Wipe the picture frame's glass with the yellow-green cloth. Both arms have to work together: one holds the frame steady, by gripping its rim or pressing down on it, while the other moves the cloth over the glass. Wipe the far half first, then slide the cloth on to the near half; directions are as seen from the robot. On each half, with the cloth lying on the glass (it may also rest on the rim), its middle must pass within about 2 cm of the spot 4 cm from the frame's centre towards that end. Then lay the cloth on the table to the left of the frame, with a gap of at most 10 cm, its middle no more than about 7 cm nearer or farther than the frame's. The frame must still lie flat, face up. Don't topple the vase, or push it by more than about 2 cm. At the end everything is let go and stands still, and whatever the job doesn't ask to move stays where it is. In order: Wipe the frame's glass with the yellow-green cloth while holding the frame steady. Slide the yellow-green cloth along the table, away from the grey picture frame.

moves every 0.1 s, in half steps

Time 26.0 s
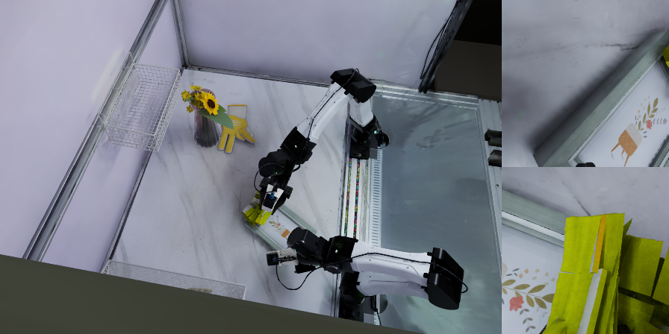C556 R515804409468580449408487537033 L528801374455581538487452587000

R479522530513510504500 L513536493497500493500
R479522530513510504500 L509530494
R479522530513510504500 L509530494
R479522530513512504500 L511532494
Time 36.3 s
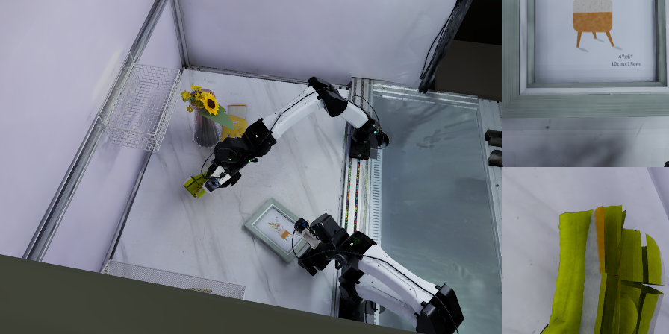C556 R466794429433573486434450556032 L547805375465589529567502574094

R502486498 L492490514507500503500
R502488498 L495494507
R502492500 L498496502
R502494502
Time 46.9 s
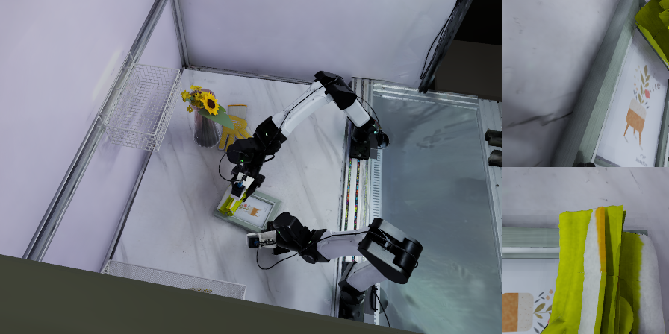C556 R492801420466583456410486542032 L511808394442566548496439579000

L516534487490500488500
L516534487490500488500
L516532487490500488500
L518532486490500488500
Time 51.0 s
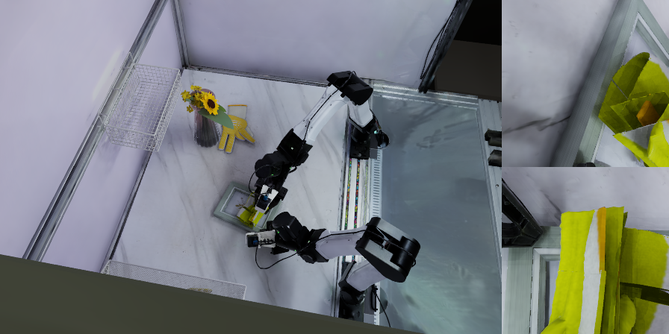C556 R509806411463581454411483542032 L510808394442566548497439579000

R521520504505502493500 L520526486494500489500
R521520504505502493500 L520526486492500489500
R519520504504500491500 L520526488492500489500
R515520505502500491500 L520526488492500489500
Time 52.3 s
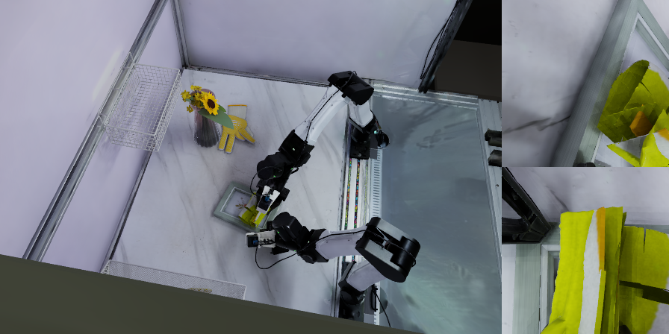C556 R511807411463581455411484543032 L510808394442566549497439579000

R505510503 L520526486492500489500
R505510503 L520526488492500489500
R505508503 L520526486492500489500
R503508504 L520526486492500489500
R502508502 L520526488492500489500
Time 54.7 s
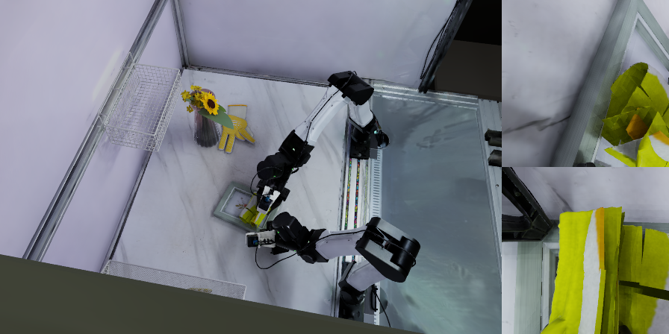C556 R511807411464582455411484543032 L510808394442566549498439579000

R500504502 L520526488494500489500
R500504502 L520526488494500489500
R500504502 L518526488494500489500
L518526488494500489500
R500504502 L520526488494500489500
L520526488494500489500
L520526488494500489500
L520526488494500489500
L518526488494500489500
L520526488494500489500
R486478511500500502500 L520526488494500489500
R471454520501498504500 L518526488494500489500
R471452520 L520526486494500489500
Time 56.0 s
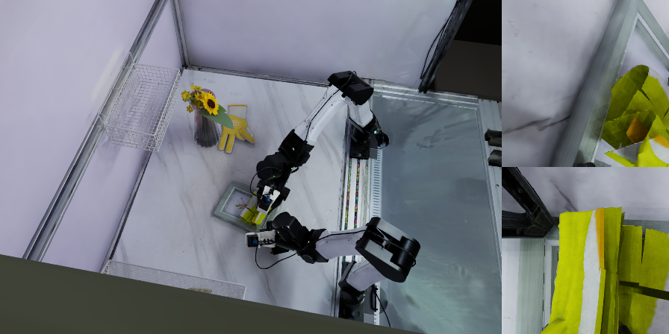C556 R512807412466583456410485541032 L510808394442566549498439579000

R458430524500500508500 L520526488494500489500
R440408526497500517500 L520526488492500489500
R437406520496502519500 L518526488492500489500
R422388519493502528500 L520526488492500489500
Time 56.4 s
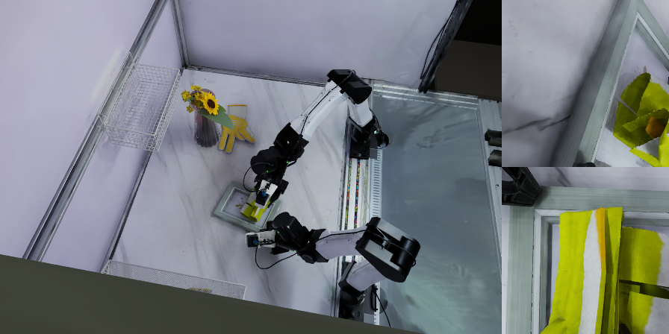C556 R512805418473588460409490541032 L510808394442566549498439579000

R412366511488500535500 L520526488492500489500
R416370500484498536500 L520526486492500489500
R422378488483498538500 L518526486492500489500
R426380475483498538500 L506502497492500489500
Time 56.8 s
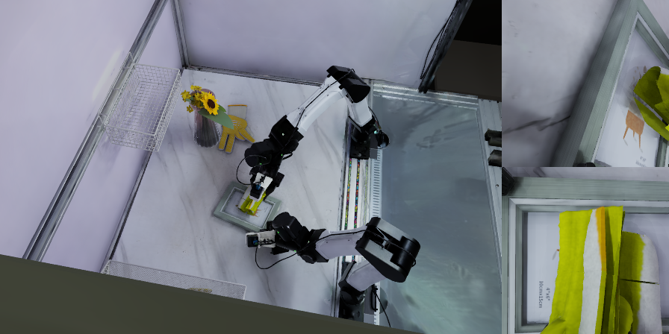C556 R508802422473589463410490542032 L510808394442566549498439579000

R422372466481496540500 L491476508492500489500
R420372462480498543500 L493478507494500491500
R418374463480498543500 L479454516
R427386469481498540500 L477456517
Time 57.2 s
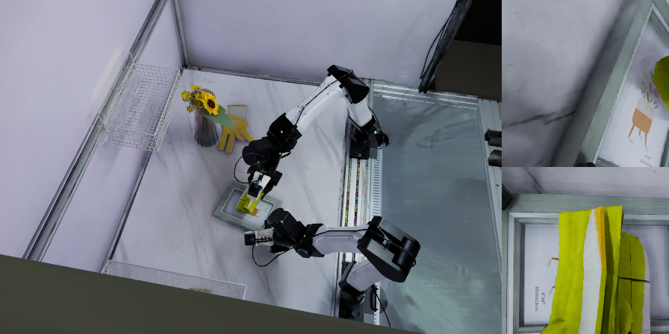C556 R506798421473589463409489541032 L511808394449574544492445583000

R426394443481498540500 L496442501505498507500
R427400418481498540500 L515432483509498513500
R427400426481500540500 L510430488511498516500
R431400415479500539500 L510424486514498520500
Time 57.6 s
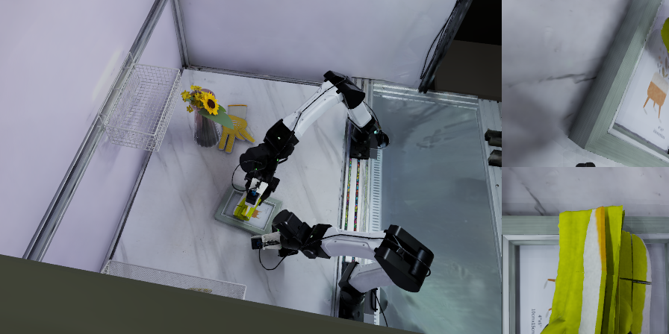C556 R505799414473589463408489539032 L518807389455580540488450586000

R430402412479502539500 L504412487517498525500
R426396422477504539500 L489410498520500529500
R429400408477504539500 L493404495520500531500
R432402399477504539500 L500406492518502529500
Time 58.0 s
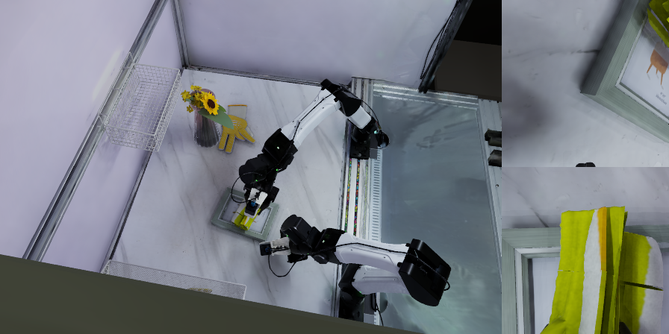C556 R504800407474589464408488538032 L524804383455581539486451586000

R429396414477504539500 L492410500520502529500
R437398439477504537500 L476420513520502529500
R439400436478506535500 L485422507517502527500
R432398411476506535500 L499408496517502527500
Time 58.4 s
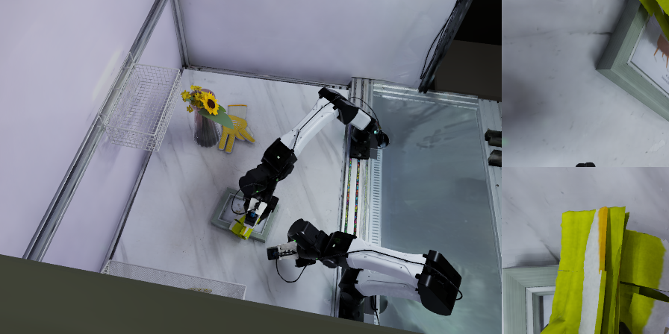C556 R503801399473589464408487537032 L529802379457582538486452586000

R427398418476506535500 L488404502520500531500
R440404408476504535500 L493396497520500533500
R447402435478504533500 L480406510518502531500
R438404422476504533500 L491394504518502531500
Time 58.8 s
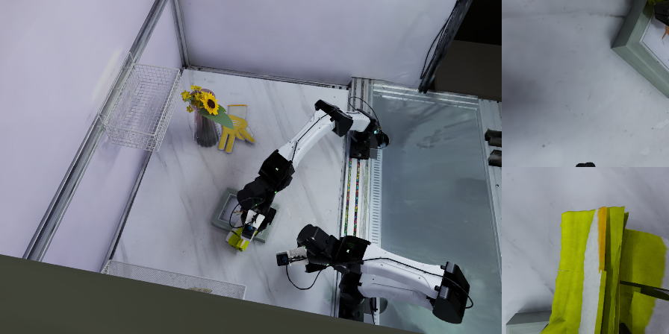C556 R501803390471589464408486538032 L537799373458582538485452587000

R439410414476504533500 L500380500516502532500
R437416402474504534500 L509372492516502530500
R445432413475504531500 L519372490511502524500
R450444430477504529500 L528380488508502519500
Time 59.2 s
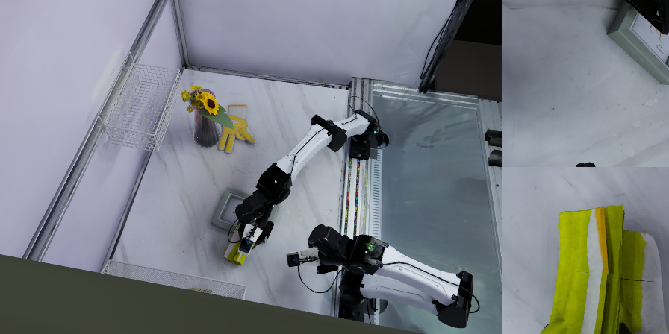C556 R499806380470588463409484538032 L543790369458583537484453587000

R448448443477506529500 L532386488505502517500
R450452451477506529500 L534388485505500517500
R452454452477506529500 L530394484505496517500
R459462455479504526500 L522402486508494519500
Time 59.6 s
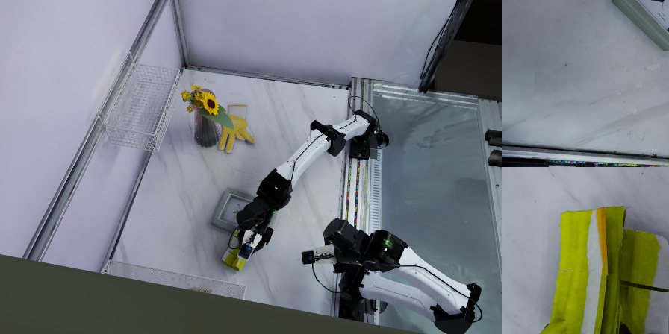C556 R498809376467587462410482539032 L555779365467588534486460591000

R461468457480504524500 L508414490510492520500
R472476459482502522500 L489430498513490524500
R478484461483502519500 L473440509517488527500
R485490464483502518500 L461444518522488530500
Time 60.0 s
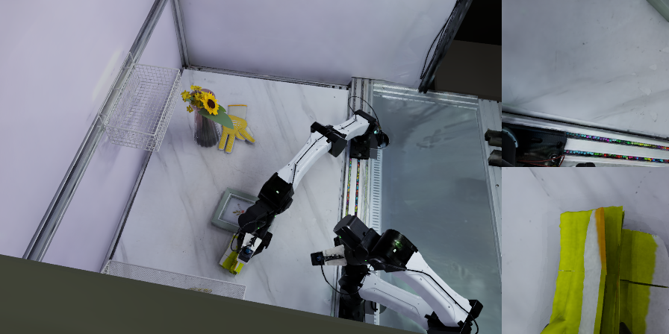C556 R496809374461583460411478540032 L561777361471591528485466593000

R492492471486502513500 L455442523524488532500
R497496474487500509500 L452440527527490534500
R501498473489500506500 L453438529527492534500
R505502475489498504500 L455442531527494534500
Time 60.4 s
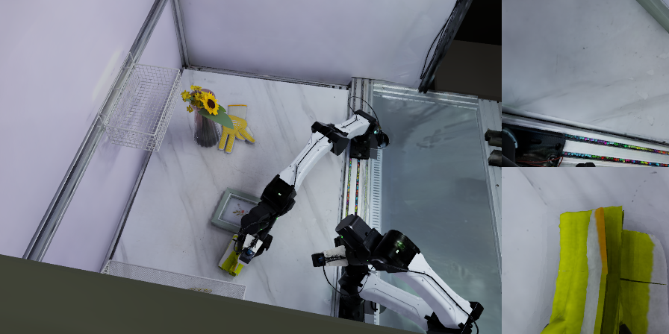C556 R495810372457581459413475541032 L560775361467590529483464592000

R510508476490498502500 L459452530522498528500
R512510477492498500500 L466466527518498521500
R512508477491498498500 L472474524513500516500
R513508481493498497500 L477480521510502512500
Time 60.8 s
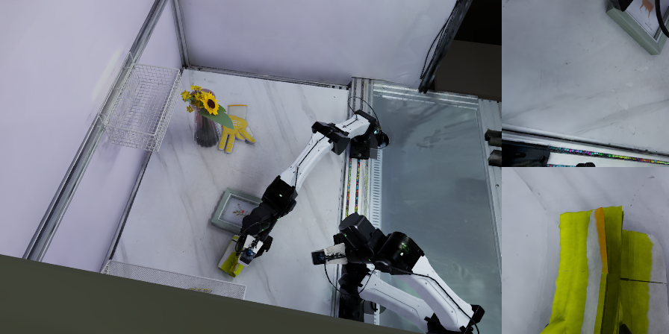C556 R495810372455579458413474542032 L557771363460585534484457589000

R513508481493496497500 L485484515508502509500
R513508483493496497500 L490490510505502507500
R513508483495496495500 L495494507
R513508485495496495500
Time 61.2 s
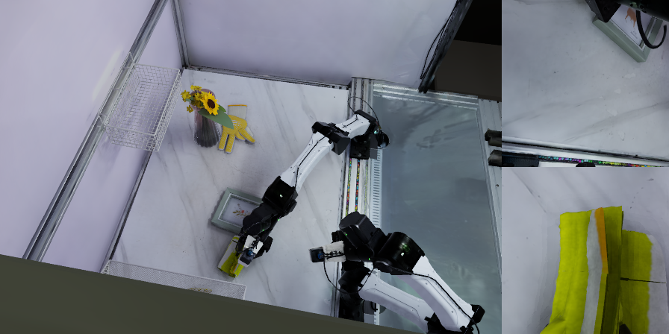C556 R495810371455579458414473543032 L555769364456582536486454588000

R513508485495496495500
R513508485495496495500 L502502498
R513508485495496495500 L502504498
R513508485495496495500 L504504499
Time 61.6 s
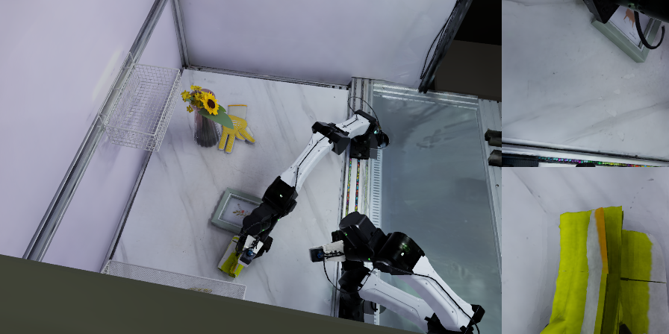C556 R495810371455579458414473543032 L555769364456582536487454588000

R513508485495496495500 L504504499
R513508485495496495500 L502504500
R513508485495496495500 L502504498
R513508485495496495500 L502504498
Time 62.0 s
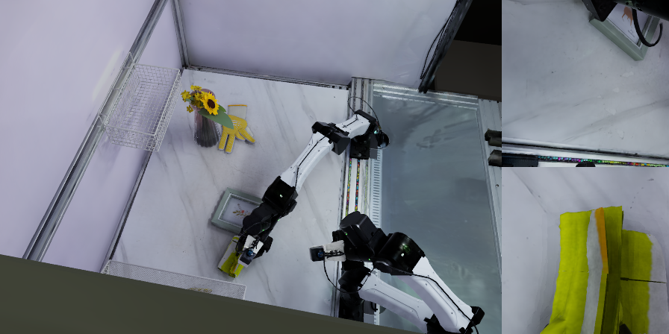C556 R495810371455579458414473543032 L555769364456582537488454588000

R513508485495496495500 L502504498
R513508485495496495500 L499504496
R513508485495496495500 L502504498
R513508485495496495500 L502504498
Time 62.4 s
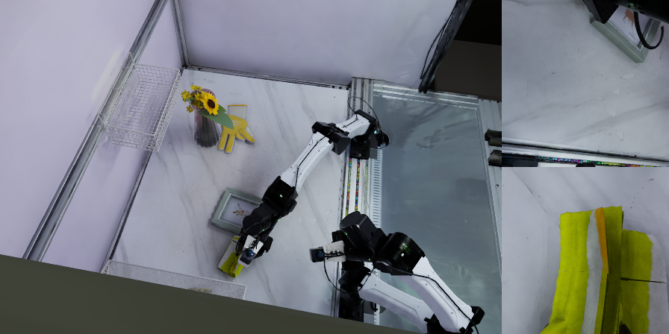C556 R495810371455579458414473543032 L555769364456582537487454588000

R513508485495496495500 L502504500
R513508485495496495500 L502504498
R513508485495496495500
R513508485495496495500
R513508485495496495500
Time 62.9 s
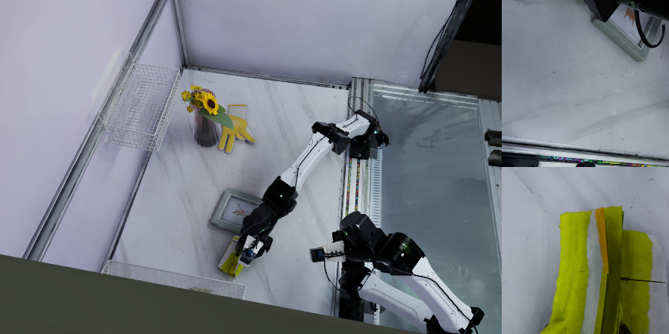C556 R495810371455579458414473543032 L555769364456582536487454588000

R513508485495496495500
R512508486495496495500
R513508485495496495500
R513508485495496495500
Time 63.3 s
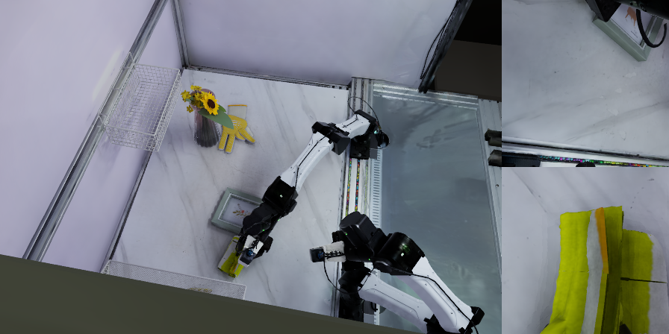C556 R495810371455579458414473543032 L555770364456582536487454588000

R513508485495496495500
R506504491497498496500
R502500498498500498500
R501500496498500498524
R501500496498500498524
R497498496498500500514
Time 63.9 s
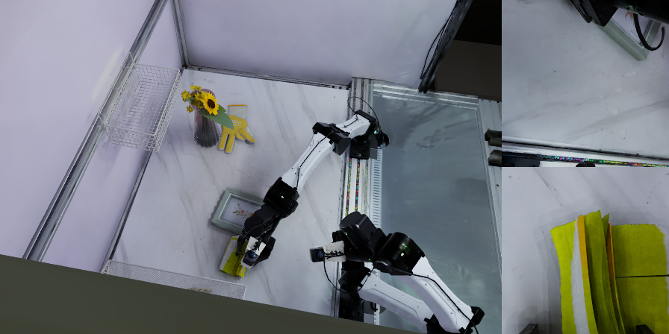C556 R498811371458580458412475541055 L555770364457582536487454588000

R485492499
R485492497494502503500
R485492497494502503500
R489466494494502503500
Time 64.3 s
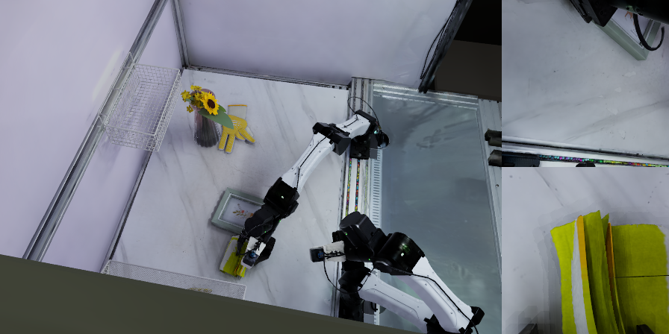C556 R498811371458580458412475541055 L555770364457582536487454588000

R489440496
R490416500
R491396504496500503500
R487390527498500500520
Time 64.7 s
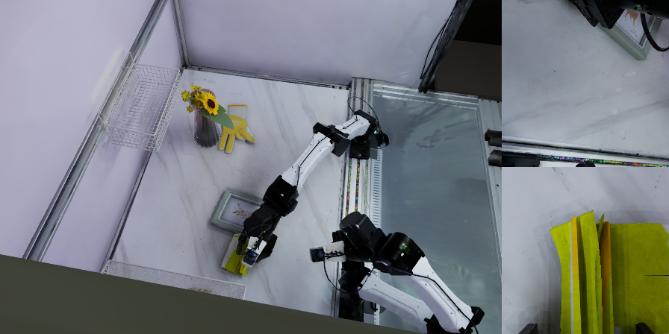C556 R500810373463585463411479540060 L555770364457582536487454588000

R481384548500500498520
R481390559500500498511
R478384567500498500519
R479382571500496500519
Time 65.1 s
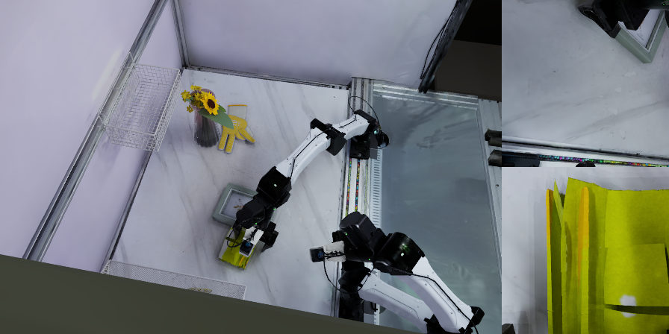C556 R501811385475593472409487540088 L555770364457582536487454588000

R482376575500494500510
R478366545492494510500
R476378543492494510500
R476392545495492507500
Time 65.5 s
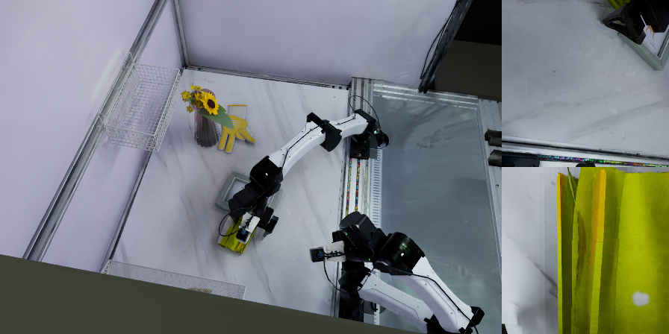C556 R502810397486597480408495540094 L555770364457582536487454588000

R476406555498492502500
R471422563500492502500
R476458564504492497500
R484480554506490497500
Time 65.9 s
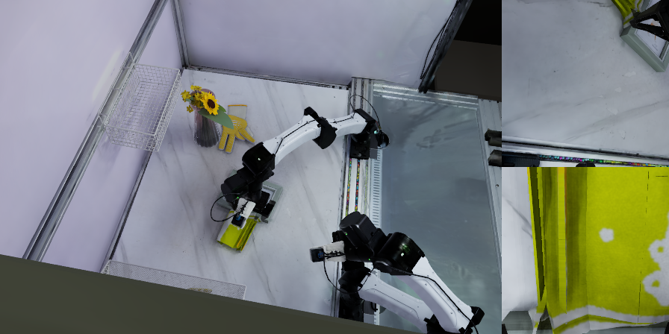C556 R500806409494599485408500540094 L555770364457582536487454588000

R484478536502490500500
R480458514496490509500
R479460506492490512500
R478464504490492514500
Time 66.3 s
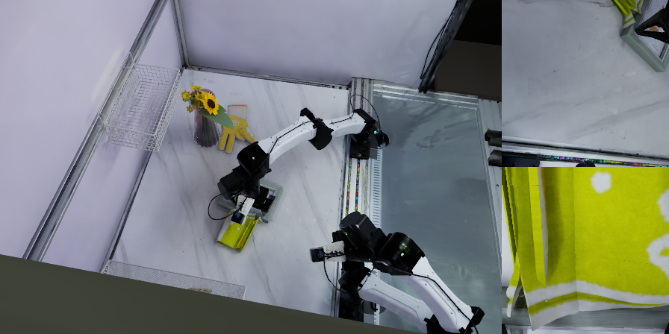C556 R501809414500599490408504539094 L555770364457582536487454588000

R478468504490492514500
R476472504490494514500
R473474499489494516500
R474478501489494516500
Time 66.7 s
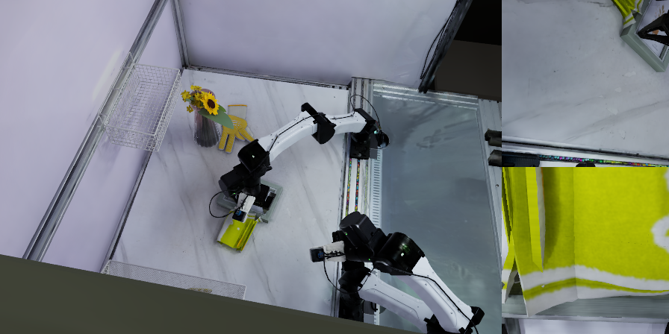C556 R503810416501599490408505538094 L555770364457582536487454588000

R474480503490494514500
R500500500500500500500
R500500500500500500500
hold
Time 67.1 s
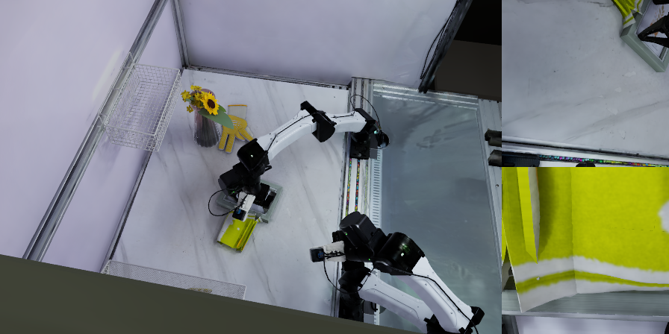C556 R503810417503599489408508539093 L555770364457582536487454588000

hold
R495492505497500507500
R492484510494500511500
R484486513491500516500
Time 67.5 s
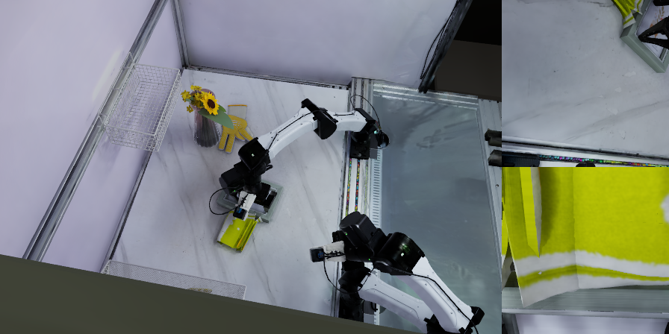C556 R504810418503599488409508540093 L555770364457582536487454588000

R478486510489498518500
R469486508492498520500
R465488509492496520500
R461490511494496520500
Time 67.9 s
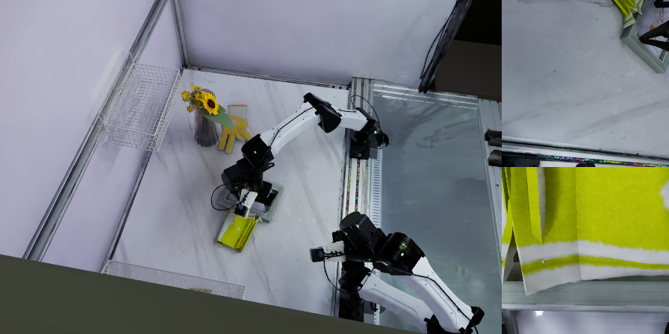C556 R504810418501598483409508540094 L555770364457582536487454588000

R456490515492496522500
R454492515494496523500
R456492513496498521500
R459490510497500519500
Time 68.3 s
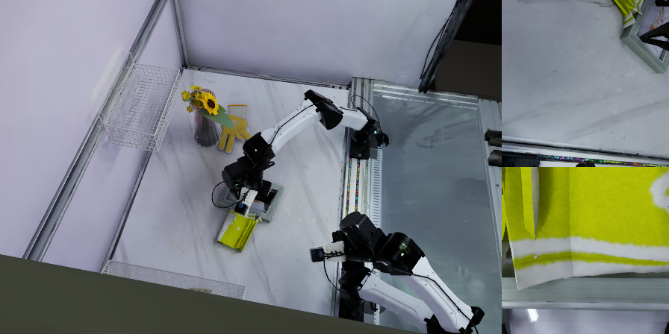C556 R503810419498598481408506539094 L555770364457582536487454588000

R461490509497500517500
R463490509497500517500
R465490509499500515500
R465490509499498515500
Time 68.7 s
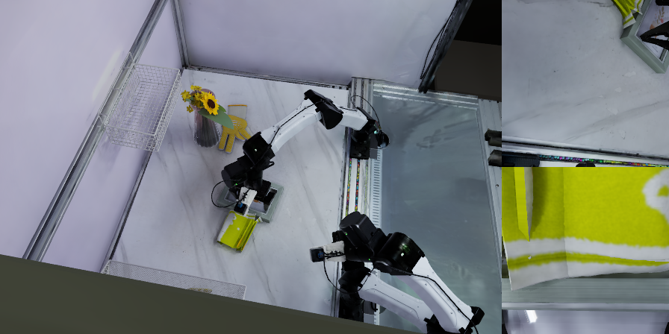C556 R503810419497598480408505539094 L555770364457582536487454588000

R467490508499498515500
R467490508499498515500
R471490506499500515500
R476488503498500513500
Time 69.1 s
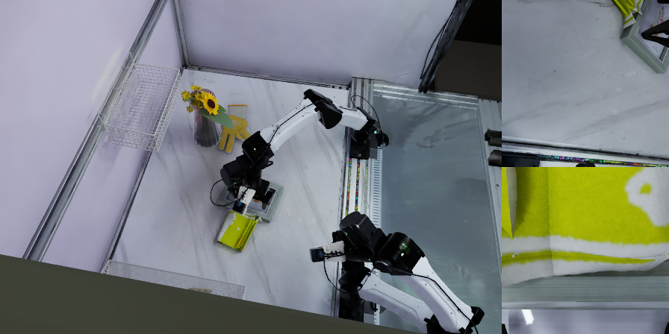C556 R501811420496598481408504539094 L555770364457582536487454588000

R478488502498498511500
R480488502498498511500
R480488502498498511500
R482488501498500509500
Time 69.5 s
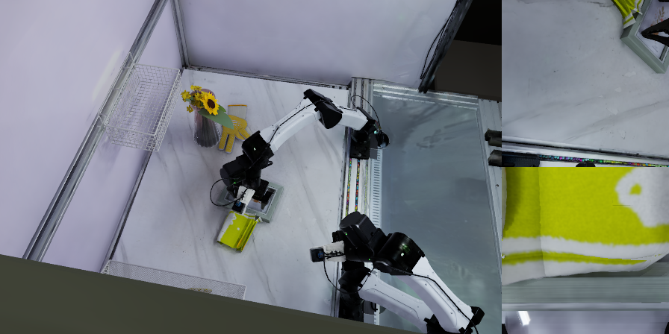C556 R500811421494598481408502539094 L555770364457582536487454588000

R486488501498500509500
R488488500497500507500
R491488498
R495486497
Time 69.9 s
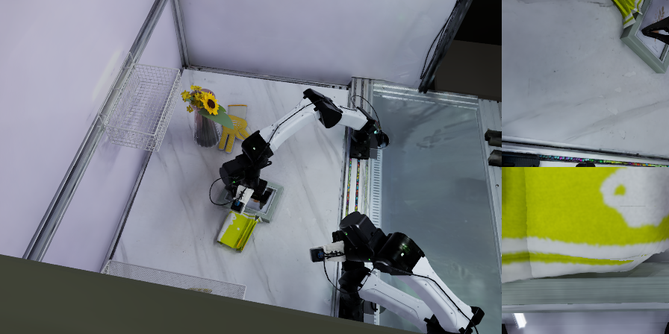C556 R499811421492598481408500539094 L555770364457582536487454588000

R497486496
R499488496
R499488496
R499488496
R499488496
R499488496
R499488496
R499488496
R499488496
R499490496
R499490496
R499490496
R499490496
R499490496
R499490496
R499494496
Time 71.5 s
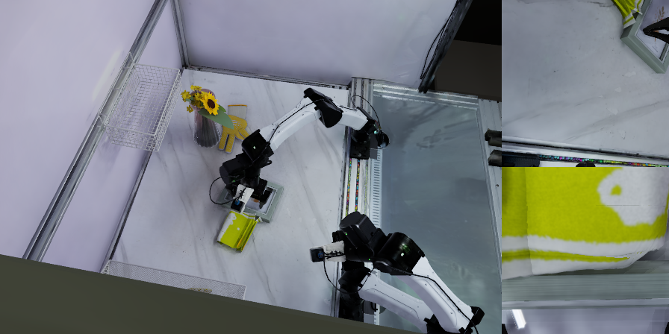C556 R499810421492598481408500539094 L555770364457582536487454588000

R500496498
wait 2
R502506498
R504512497
R501514496
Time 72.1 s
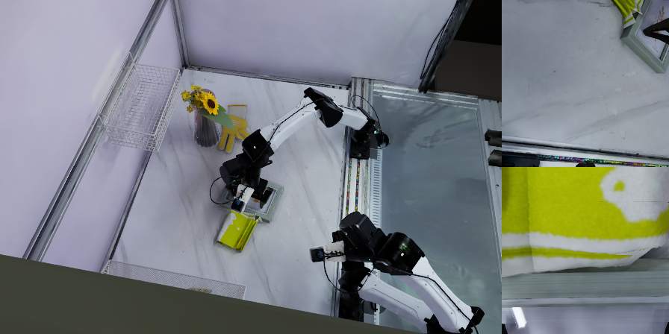C556 R499810422492598481408500539094 L555770364457582536487454588000

R499514492
R491510483
R489510476496500501500
R485510466494500503500
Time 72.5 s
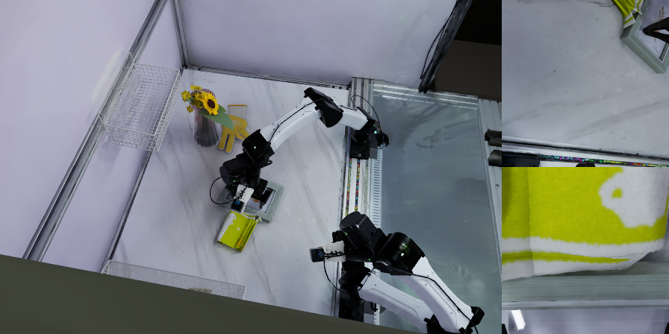C556 R498809420490597480408499539094 L555770364457582536487454588000

R486516458492502501500
R488530458494502499500
R487538456491502498500
R487542456491504498500
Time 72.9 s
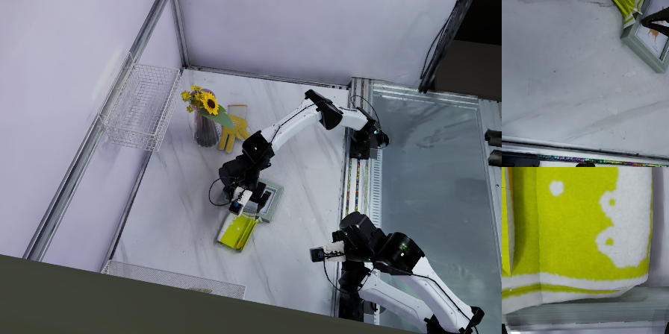C556 R496807415487596476408498539094 L555770364457582536487454588000

R485540456491504498500
R489536463493502497500
R489536463493502497500
R490536467493502497500
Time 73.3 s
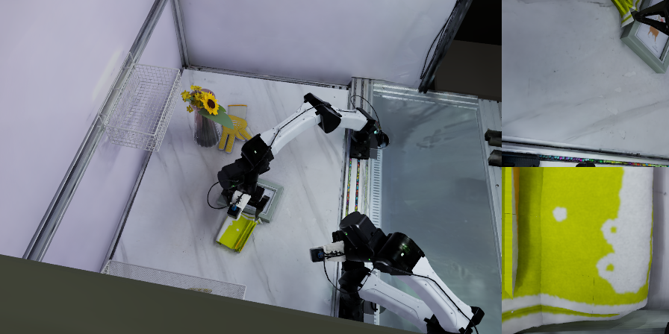C556 R495807412486595473408498540094 L555770364457582536487454588000

R489538465493502497500
R492538471495502497500
R493538473495502497500
R492538471493502497500
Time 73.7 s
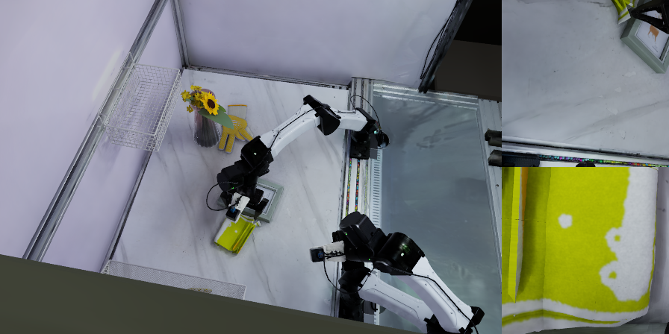C556 R494807409485595471409498541094 L555770364457582536487454588000

R490538469493502497500
R490538467494502499500
R490538471
R494538477
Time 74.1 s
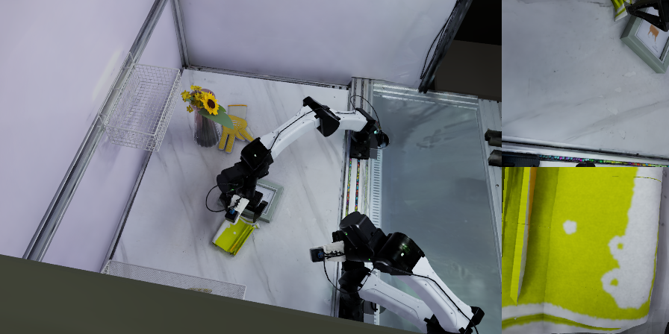C556 R493807407484594469409498541094 L555770364457582536487454588000

R495538483
R495540485
R495540487
R495540487
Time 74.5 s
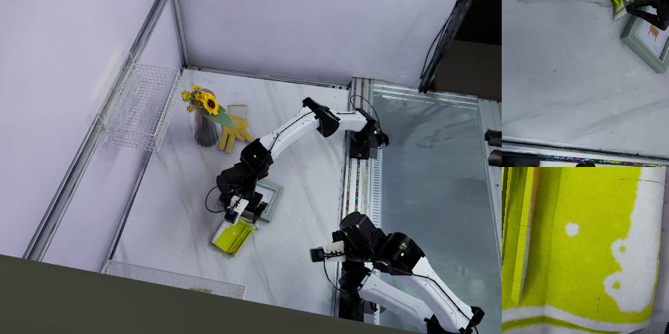C556 R493808406484593468409499541094 L555770364457582536487454588000

R496536491
R497532496
R498526502
R500518508
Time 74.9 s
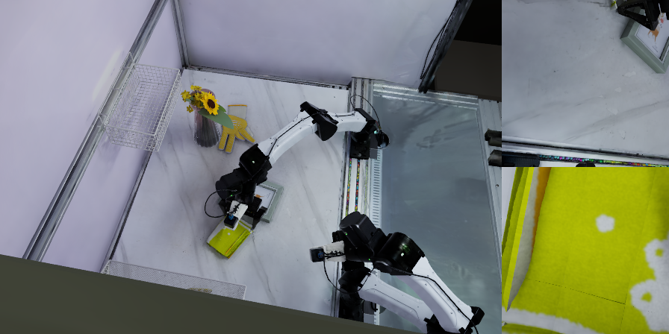C556 R493813404486594468409500541094 L555770364457582536487454588000

R499502506
R499490504
R501490504
R500490502
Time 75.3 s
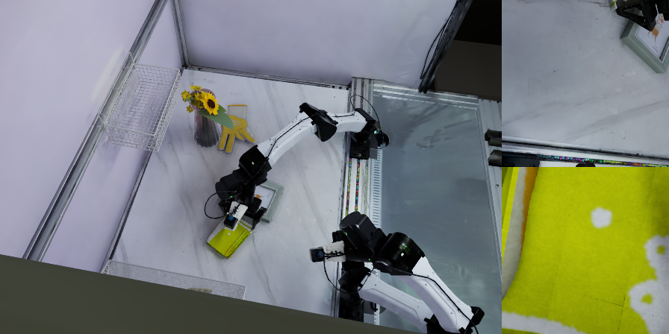C556 R492814404485594469409500542094 L555770364457582536487454588000

R502490502
R502490500
R502490500
R502490502
R502490502
R502490502
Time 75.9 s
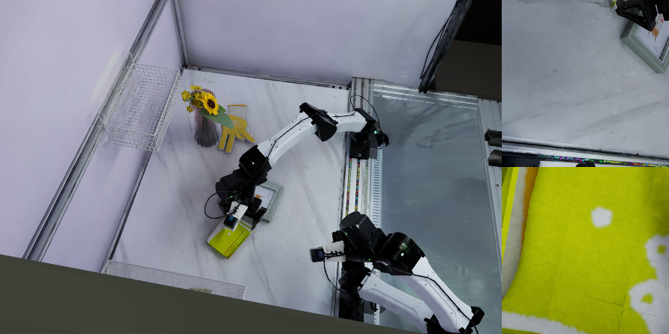C556 R492814404485594469409500542094 L555770364457582536487454588000

R506476509500496498500
R507460517500494498500
R513462514498494500495
R514464510496494503495
